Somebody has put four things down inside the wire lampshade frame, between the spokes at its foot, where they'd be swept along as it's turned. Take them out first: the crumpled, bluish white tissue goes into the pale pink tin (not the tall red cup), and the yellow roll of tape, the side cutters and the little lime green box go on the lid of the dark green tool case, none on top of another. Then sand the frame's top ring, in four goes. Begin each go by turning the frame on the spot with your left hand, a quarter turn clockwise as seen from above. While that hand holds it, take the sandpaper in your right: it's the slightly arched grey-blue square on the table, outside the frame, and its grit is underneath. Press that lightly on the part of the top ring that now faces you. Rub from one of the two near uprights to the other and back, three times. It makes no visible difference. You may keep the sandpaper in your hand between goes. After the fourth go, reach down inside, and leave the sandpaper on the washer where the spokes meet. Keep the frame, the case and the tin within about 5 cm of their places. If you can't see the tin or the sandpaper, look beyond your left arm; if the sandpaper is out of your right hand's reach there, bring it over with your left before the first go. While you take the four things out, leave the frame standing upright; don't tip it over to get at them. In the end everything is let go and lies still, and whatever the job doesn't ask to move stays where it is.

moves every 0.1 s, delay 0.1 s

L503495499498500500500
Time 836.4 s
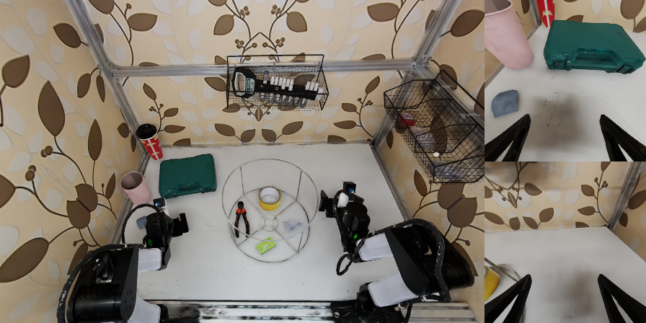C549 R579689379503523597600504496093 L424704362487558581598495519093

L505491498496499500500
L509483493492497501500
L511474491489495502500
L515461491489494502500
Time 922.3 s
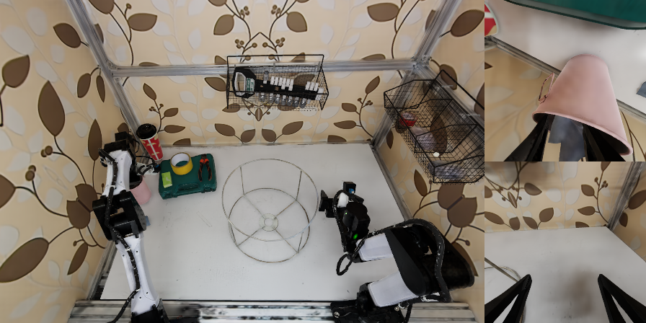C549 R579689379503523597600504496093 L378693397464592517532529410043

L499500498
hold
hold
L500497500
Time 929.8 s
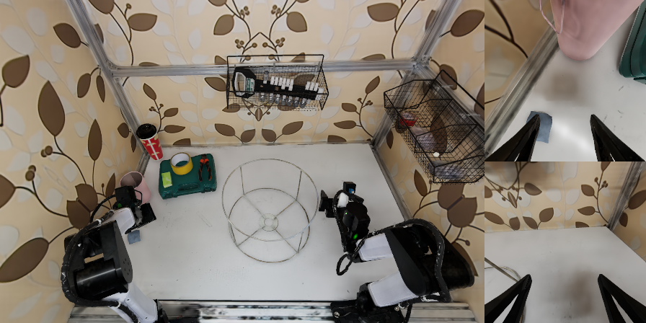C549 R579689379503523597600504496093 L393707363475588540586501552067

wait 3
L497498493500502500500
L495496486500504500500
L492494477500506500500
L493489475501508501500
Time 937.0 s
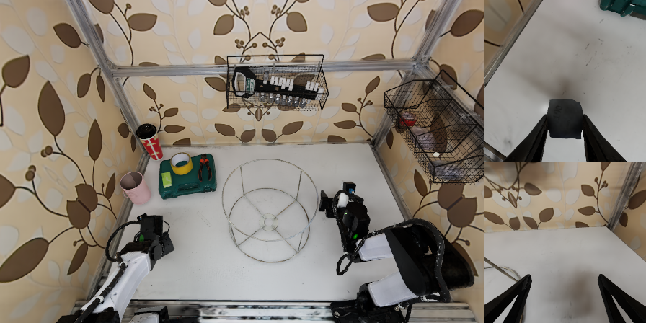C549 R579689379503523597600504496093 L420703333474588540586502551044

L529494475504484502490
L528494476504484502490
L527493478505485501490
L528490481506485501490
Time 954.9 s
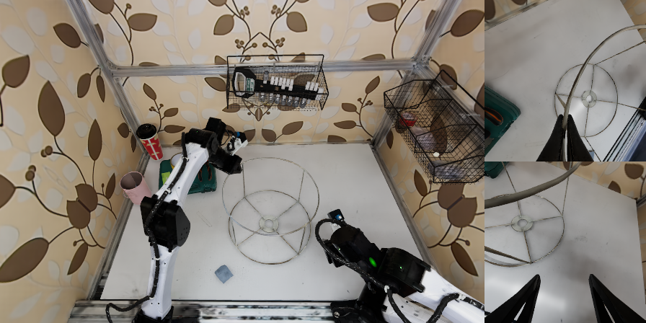C549 R562681330490571570594484530068 L491671390549585519571474435004

R482493480496506500500
R487493485498505500500
R483494486498502500500
R479495485498500499500
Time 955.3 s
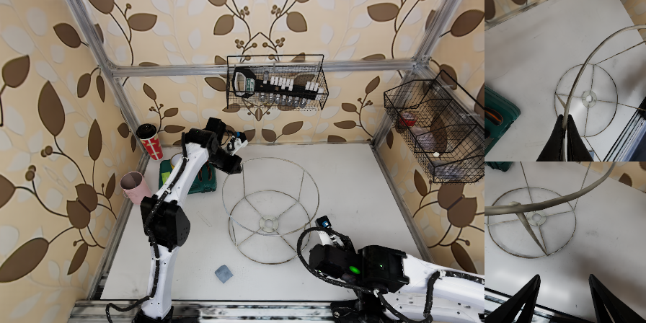C549 R554681324489575566594485532068 L491671390549585519572474435004

R470494482497496498500
R476495487498497498500
R476496487498497499500
R473498486498496499500
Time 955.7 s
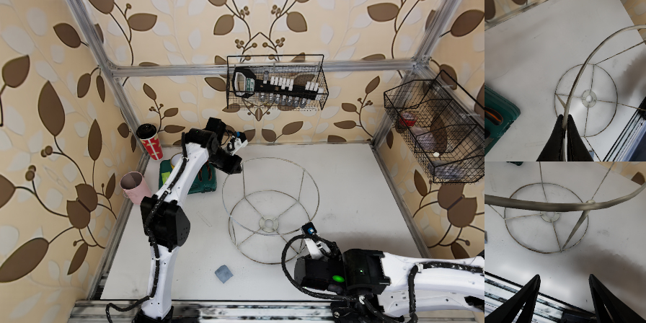C549 R544681319488577562592485537068 L491671390549585519572473435004

R464497482497493500500
R469497485497495500500
R468500486497495500500
R466501485497494500500
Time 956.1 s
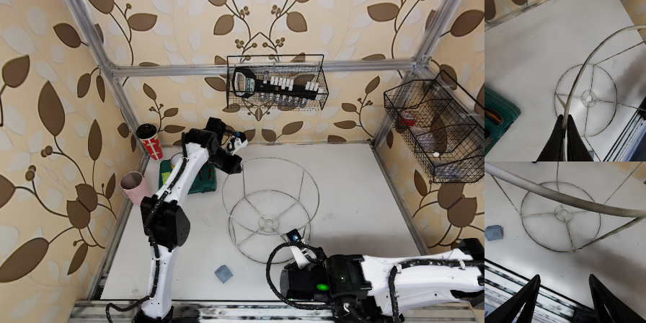C549 R534681314484578560589485543068 L491671390549585519572474435004

R459503483496492500500
R467502485496494500500
R466504487496493500500
R463506488496492500500
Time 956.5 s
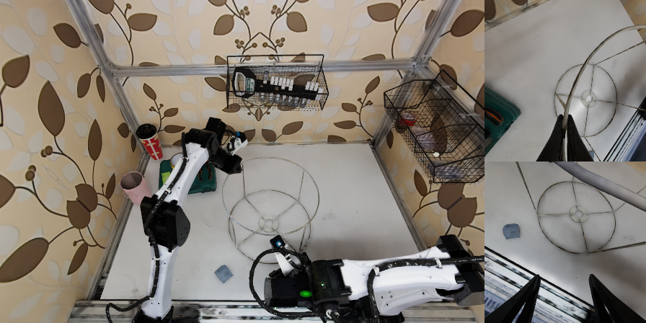C549 R523683311480580557587487548068 L491671390549585519572474435004

R457509488496491499500
R464508489496492499500
R464509491496491500500
R462512493495491500500
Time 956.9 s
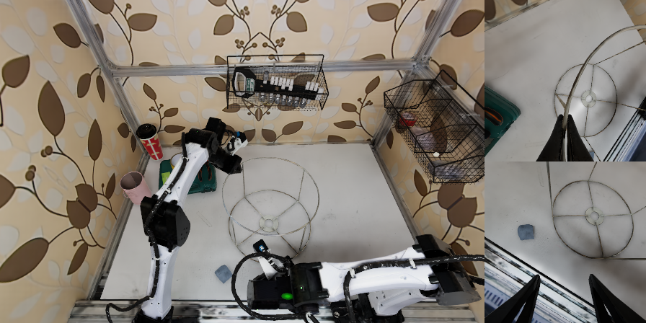C549 R512686308477581553584490553068 L491671390549585519572474435004

R457515494495490500500
R464513495495492500500
R464514499495492500500
R463515502495493500500
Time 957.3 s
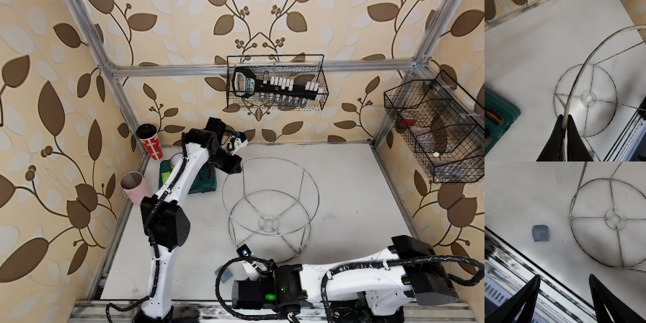C549 R501691307472583548581493559068 L491671390549585519572474435004

R457519504494492500500
R466517502495493500500
R467517504495493500500
R468517505496494500500
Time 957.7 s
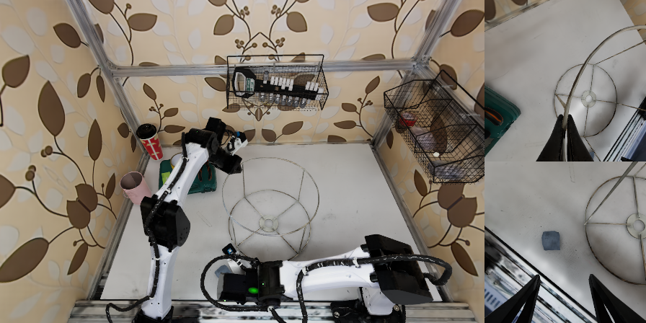C549 R490697309470585543578496562068 L491671390549585519572474435004

R467518507496495500500
R472518506496495500500
R478514503497495500500
R483512503498496499500
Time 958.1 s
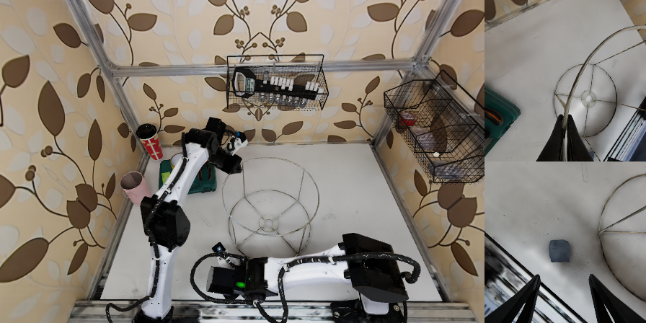C549 R482703311468586540577499564068 L491671390549585519572474435004

R487512503499497498500
R491512504499498498500
R494512504499498497500
R495512504499499497500
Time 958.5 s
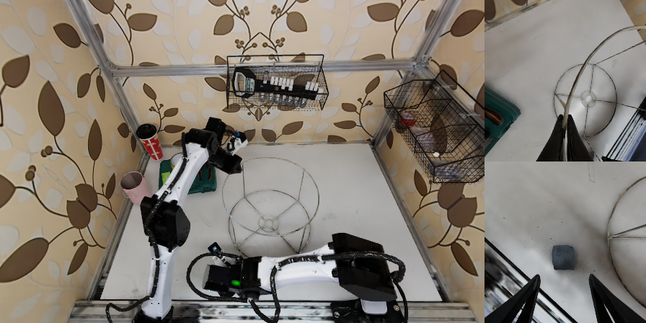C549 R479706313467586539576500564068 L491671390549585519572473435004

R495512503499498497500
R495512503499498497500
R495510502499498497500
R496507501499498498500
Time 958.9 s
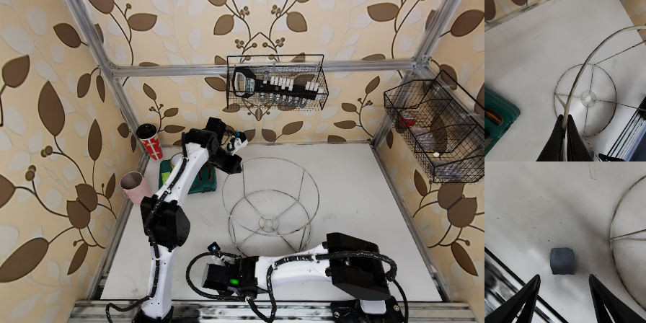C549 R478708313468586539577500564068 L491671390549585519572473435004

R497505500499498498500
R497504500499498498500
R498505500499498497500
R499505500499498497500
